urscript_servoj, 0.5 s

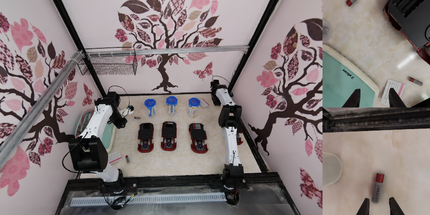R joints -5 155 146 -63 25 80, 572 -426 50, 24 -45 -86, -97 -6 -23, 26. L joints 1 90 80 -71 1 46, 310 304 181, 18 0 -98, -70 -70 -13, 39. Camera -150 49 860, 65 0 -76, -3 -100 -3
servoj([-0.0847, 2.7029, 2.5448, -1.1017, 0.4388, 1.4017]) # right
rq_move(182) # right
servoj([0.0182, 1.5649, 1.4030, -1.2380, 0.0112, 0.7972]) # left
rq_move(146) # left

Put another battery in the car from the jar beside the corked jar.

servoj([-0.0933, 2.7859, 2.5821, -1.0430, 0.4344, 1.3830]) # right
rq_move(181) # right
rq_move(147) # left
